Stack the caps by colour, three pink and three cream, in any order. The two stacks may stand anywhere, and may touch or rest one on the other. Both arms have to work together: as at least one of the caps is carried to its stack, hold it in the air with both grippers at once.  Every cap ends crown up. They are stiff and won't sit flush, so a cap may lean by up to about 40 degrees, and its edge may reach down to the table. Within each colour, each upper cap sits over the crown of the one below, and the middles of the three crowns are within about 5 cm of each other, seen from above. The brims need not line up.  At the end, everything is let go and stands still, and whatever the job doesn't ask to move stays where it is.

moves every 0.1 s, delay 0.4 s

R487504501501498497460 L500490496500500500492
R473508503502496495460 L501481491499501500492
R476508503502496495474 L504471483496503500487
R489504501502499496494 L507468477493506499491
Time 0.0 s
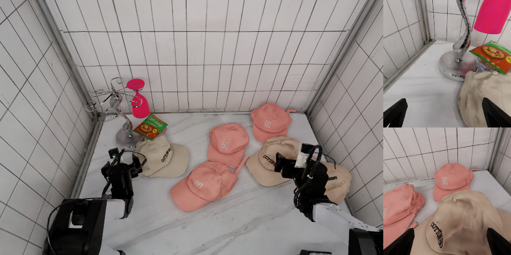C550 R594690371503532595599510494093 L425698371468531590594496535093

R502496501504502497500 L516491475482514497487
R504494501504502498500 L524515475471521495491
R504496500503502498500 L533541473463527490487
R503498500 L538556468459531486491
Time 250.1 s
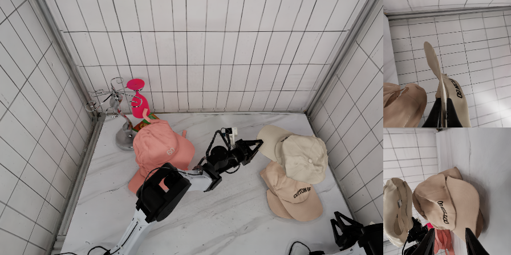C550 R623703316481530594503595470038 L564674374588480543485402484005

L499503502502500497496
L499503502
L499502503
L498501503
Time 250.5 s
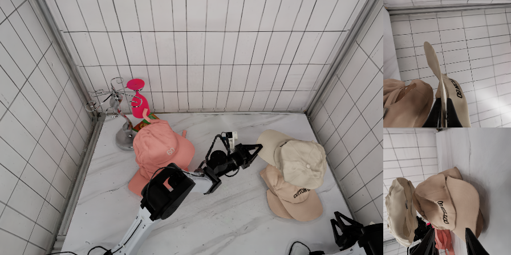C550 R623703316481530594503595470038 L564678373589478540483403484005

L499502503
L499502503
L499501504
L498498504
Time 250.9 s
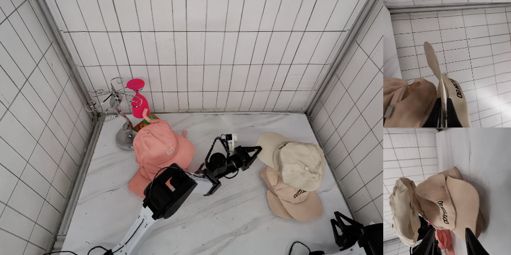C550 R623703316481530594503595470038 L564680372589477540482403484005

L498496504
L499495504
L499496503
L499496503
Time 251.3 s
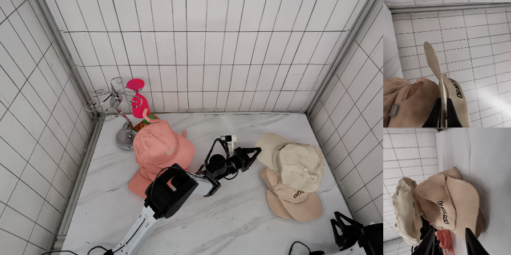C550 R623703316481530594503595470038 L564682372589477540482403484005

L499496503
L500496503
L500497502
L500499502
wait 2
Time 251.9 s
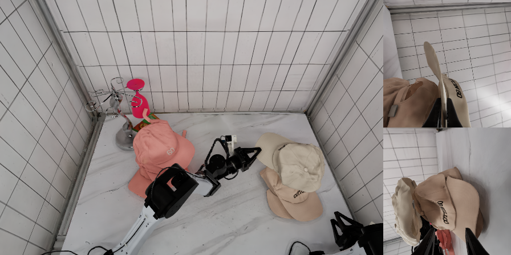C550 R623703316481530594503595470038 L564681372589476540481403483005

hold
hold
hold
L499506502
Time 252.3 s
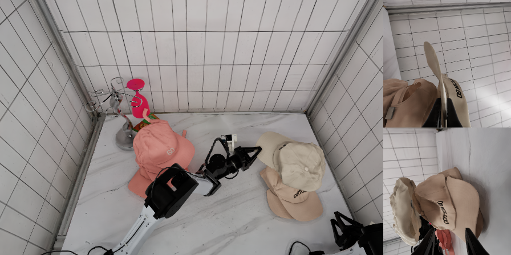C550 R623703316481530594503595470038 L564681373588475540481403483005

L498512502
L498512502
L498513502
L498510501
L498508501
L498505500
